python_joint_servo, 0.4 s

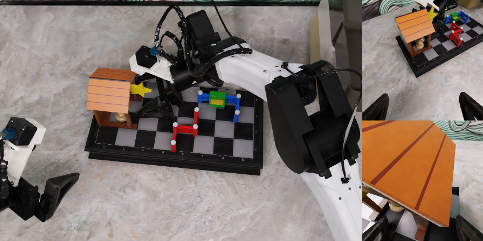R joints 28 149 115 -25 -63 -54, 423 94 55, -21 90 -38, 97 22 -2, 88. L joints -7 35 22 -25 22 17, 227 213 147, 68 -47 -56, -57 -82 -1, 92. Camera -24 -11 731, 50 1 -87, 1 -100 -1
right.servo_j([0.483, 2.603, 2.008, -0.428, -1.106, -0.946])
right.gripper.move(0.088)
left.servo_j([-0.118, 0.613, 0.382, -0.432, 0.388, 0.294])
left.gripper.move(0.092)

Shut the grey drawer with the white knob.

right.servo_j([0.446, 2.510, 1.986, -0.544, -1.051, -0.996])
right.gripper.move(0.089)
